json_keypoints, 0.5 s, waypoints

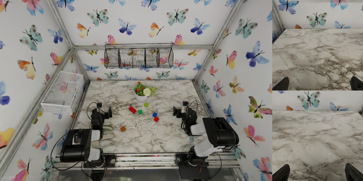R 362 -298 80, 94 2 -34, 3 -100 1, 91. L 345 312 112, 96 0 -28, 0 -100 1, 91. Camera -117 65 897, 63 -1 -78, -1 -100 0
{"right": {"points": [248.7, -300.5, 120.4, 360.1, -242.2, 79.4, 363.1, -353.2, 80.1]}, "left": {"points": [229.7, 312.0, 145.3, 345.2, 256.8, 112.3, 344.8, 367.8, 111.7]}}

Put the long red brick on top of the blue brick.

{"left": {"points": [264.2, 279.0, 147.2, 362.0, 210.6, 94.2, 380.6, 311.8, 97.9]}}
